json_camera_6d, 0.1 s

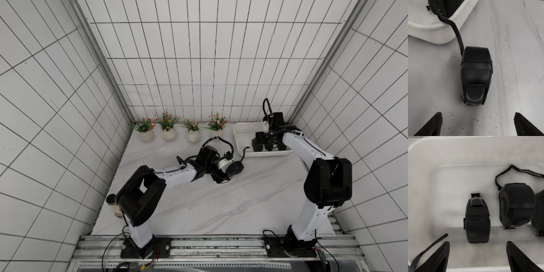R 335 22 861, 0 15 99, 100 -2 0, 68. L 108 179 791, 69 24 68, 40 67 -63, 80. Camera 796, 0 -65 -76
{"right": {"position": [0.335, 0.022, 0.861], "rotation": [-0.016, -0.988, 0.154, 1.000, -0.016, 0.003], "gripper": 0.068}, "left": {"position": [0.108, 0.179, 0.791], "rotation": [0.603, -0.707, -0.369, 0.396, 0.666, -0.632], "gripper": 0.080}}

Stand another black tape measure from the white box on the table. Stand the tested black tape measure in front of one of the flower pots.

{"right": {"position": [0.334, 0.023, 0.863], "rotation": [-0.003, -0.989, 0.148, 1.000, -0.003, -0.004], "gripper": 0.067}, "left": {"position": [0.120, 0.157, 0.779], "rotation": [0.554, -0.694, -0.461, 0.378, 0.702, -0.603], "gripper": 0.080}}
